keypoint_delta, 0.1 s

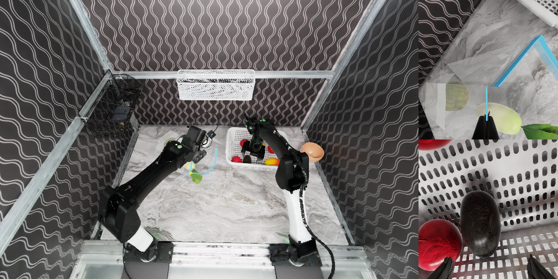R 217 799 531, -5 100 -3, 93 4 -37, 72. L -68 656 489, 8 74 66, 66 46 -60, 1. Camera 884, -1 77 64, 100 1 0

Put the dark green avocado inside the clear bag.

R494532507496497522495504500 L500500500497498503503502497
